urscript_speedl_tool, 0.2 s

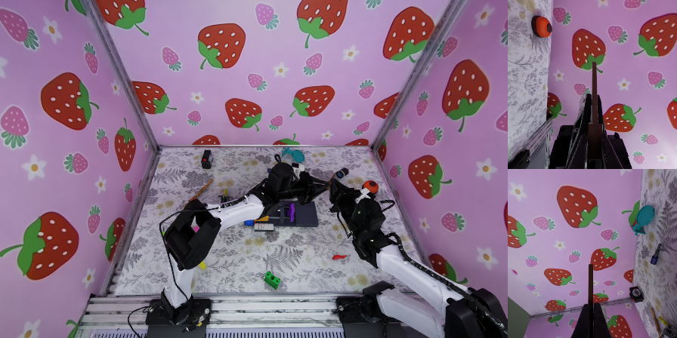R 275 641 471, -19 6 98, -18 98 -10, 4. L 237 633 450, 97 14 22, 11 -98 14, 12. Camera 883, 0 77 64, 100 0 0

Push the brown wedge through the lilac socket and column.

speedl(in_tool([0.001, 0.005, 0.000, -0.04, 0.01, 0.01]), a=5) # right
rq_move(204) # right
speedl(in_tool([0.000, 0.000, 0.000, 0.00, 0.00, 0.00]), a=5) # left
rq_move(255) # left
